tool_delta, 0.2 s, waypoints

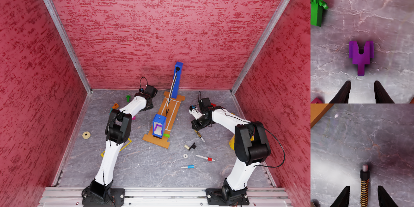R 272 838 510, -13 96 25, 88 0 47, 41. L -71 848 672, -14 86 49, 96 -1 29, 36. Camera 893, 1 77 64, 100 -1 0

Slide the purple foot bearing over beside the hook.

R500499500499499500501 L502498520501499500501
